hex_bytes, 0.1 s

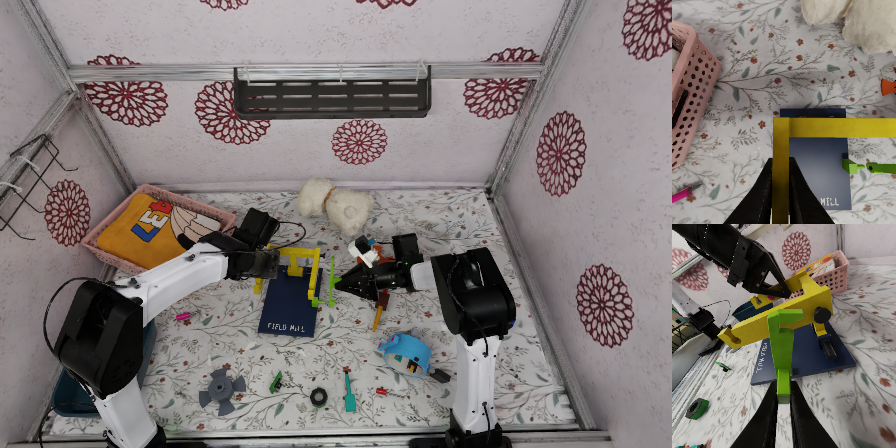R 9 817 500, -97 22 -3, 7 41 91, 11. L -178 780 530, 5 86 50, 99 0 -10, 12. Camera 900, 0 76 65, 100 0 0

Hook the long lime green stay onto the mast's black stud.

8077FF816800800800FFF800800800800800800FFF
